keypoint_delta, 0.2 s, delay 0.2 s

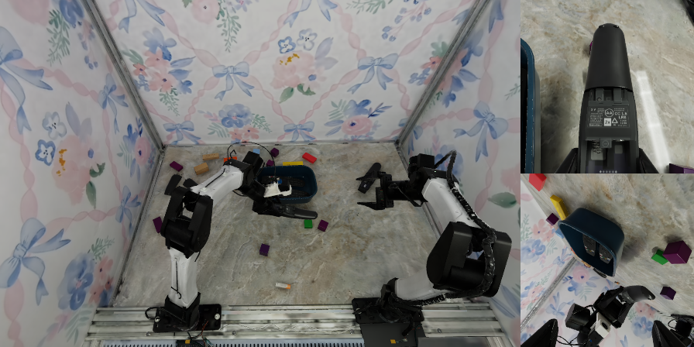R 322 705 456, -71 60 37, 0 52 -85, 69. L 45 776 433, 71 67 -21, -15 -15 -98, 43. Camera 882, -2 80 61, 100 2 0

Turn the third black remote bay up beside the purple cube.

R500500500500498504500502496 L471537498491495496492479409
